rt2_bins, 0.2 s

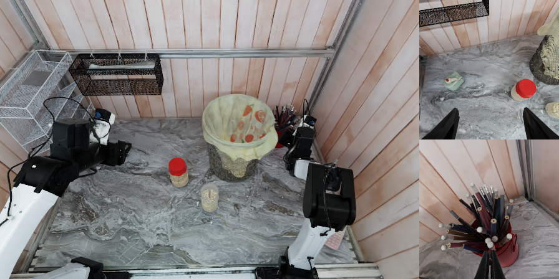R 513 -406 164, 94 -15 -31, -26 -89 -38, 5. L 326 218 334, 78 -21 -59, -26 -97 -1, 75. Camera -121 -57 885, 64 -1 -77, -3 -100 -1

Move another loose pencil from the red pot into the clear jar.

0 117 125 144 128 130 129 255 128 128 128 128 128 128 51
